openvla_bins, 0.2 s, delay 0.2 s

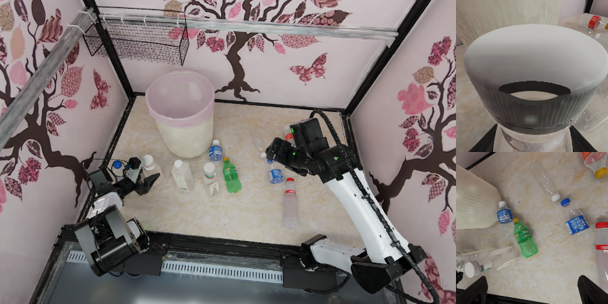R 166 14 756, -28 -2 96, 87 42 26, 85. L -301 76 926, 60 -43 68, 77 56 -32, 56. Camera 935, 2 -54 -84

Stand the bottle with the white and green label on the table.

128 128 128 128 128 128 243 128 128 128 128 128 128 46
